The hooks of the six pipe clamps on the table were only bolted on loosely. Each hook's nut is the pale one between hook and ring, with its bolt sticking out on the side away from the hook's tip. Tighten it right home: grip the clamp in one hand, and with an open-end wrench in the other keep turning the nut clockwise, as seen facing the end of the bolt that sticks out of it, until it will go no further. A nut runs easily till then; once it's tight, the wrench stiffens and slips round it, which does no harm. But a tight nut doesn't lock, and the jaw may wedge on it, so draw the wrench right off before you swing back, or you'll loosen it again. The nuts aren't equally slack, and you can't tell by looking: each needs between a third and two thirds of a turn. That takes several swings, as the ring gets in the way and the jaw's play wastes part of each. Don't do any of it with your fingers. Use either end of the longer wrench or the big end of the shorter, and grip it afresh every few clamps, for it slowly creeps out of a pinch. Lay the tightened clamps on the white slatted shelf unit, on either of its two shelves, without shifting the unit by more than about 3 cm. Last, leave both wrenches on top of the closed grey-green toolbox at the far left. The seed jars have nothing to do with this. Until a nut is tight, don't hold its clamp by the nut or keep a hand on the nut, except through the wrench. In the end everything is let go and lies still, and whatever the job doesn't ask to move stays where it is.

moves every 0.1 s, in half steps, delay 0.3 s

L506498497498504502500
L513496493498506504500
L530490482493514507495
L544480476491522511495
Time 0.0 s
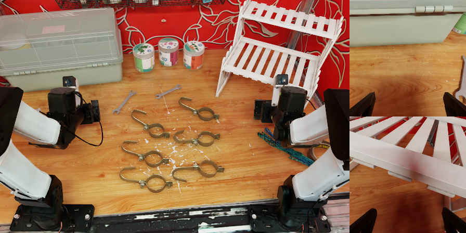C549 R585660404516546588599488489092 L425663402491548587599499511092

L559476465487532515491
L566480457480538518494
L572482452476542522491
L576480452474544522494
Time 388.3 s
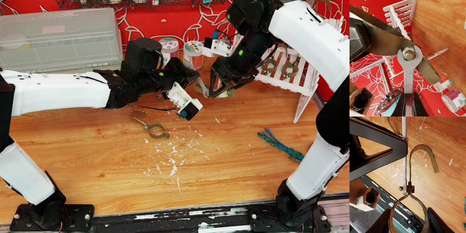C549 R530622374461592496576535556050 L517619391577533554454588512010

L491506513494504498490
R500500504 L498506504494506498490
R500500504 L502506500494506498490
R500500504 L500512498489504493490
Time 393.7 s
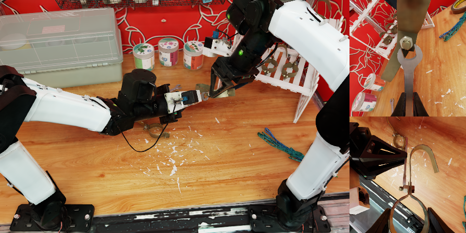C549 R530622374462592496576534555050 L514637385578533553522564427010

L502488504489494493490
L502488504483492489490
L504486502492496495490
L504484502504500502490
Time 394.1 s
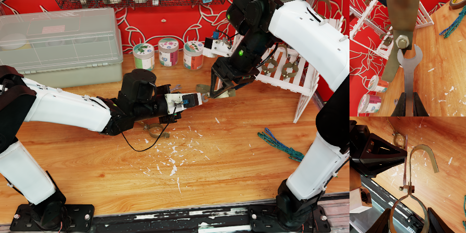C549 R531622374462593495576534555050 L514637385578533553519568429010

L504484502508502505490
L504482504508502503490
L504482504506500502490
L504482504506500502490
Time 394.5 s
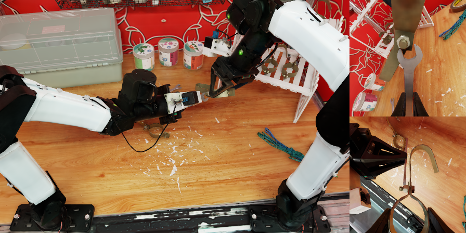C549 R530622374462592496576534555050 L514638385578534553521565427010

L504482504
L504482504
L504482504
L504484502
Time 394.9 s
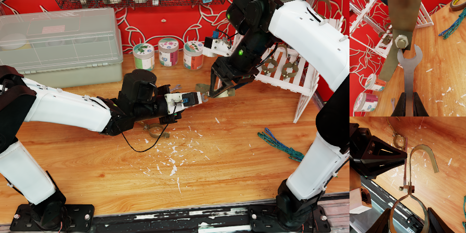C549 R530622374462592496576534555050 L514638385578534553520566427010

L504486500
L502486500
L502486500
L502488500
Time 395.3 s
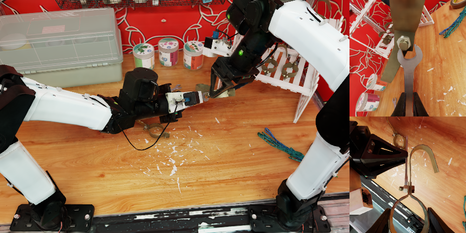C549 R531622374462592495576534555050 L514637385577535553519567428010

L502488500
L502488500
L502488500
L502488500
L502488500
L502490500
L502490500
L502490500
L502490500
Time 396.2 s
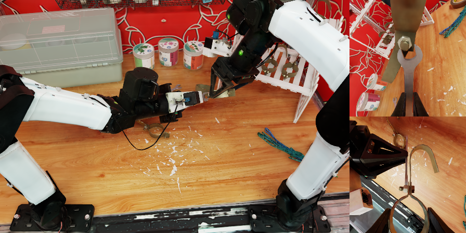C549 R530622374462592495576534555050 L514637385577535553519567428010

L502490500
L502490500
L502490500
L502492500
L502492500
L502492500
L502492500
L498498504
L493504507
L491508509
L494508505
L496506502504504498490
R504502498 L498508500506504500490
R504504496 L500506498
R504504496 L502502498
R504504494 L496516500496498502490
